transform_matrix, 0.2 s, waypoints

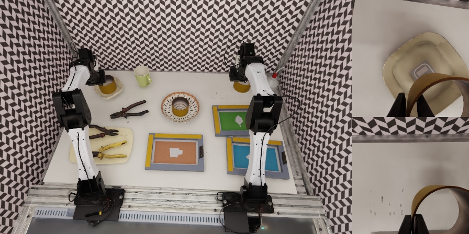R 582 -300 132, 50 0 -87, 0 -100 0, 4. L 561 415 99, 48 9 -88, 18 -98 0, 11. Camera -191 -28 926, 55 3 -84, 4 -100 -1
right matrix: 0.867 0.002 0.498 0.582 -0.001 -1.000 0.005 -0.300 0.498 -0.004 -0.867 0.132; gripper: 0.004
left matrix: 0.861 0.182 0.475 0.561 0.159 -0.983 0.089 0.415 0.483 -0.001 -0.875 0.099; gripper: 0.011

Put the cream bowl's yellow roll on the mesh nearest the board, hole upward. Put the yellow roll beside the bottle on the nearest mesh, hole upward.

right matrix: 0.884 -0.015 0.468 0.555 -0.015 -1.000 -0.004 -0.308 0.468 -0.004 -0.884 0.126; gripper: 0.000
left matrix: 0.833 0.067 0.549 0.543 0.056 -0.998 0.037 0.369 0.550 0.000 -0.835 0.135; gripper: 0.004
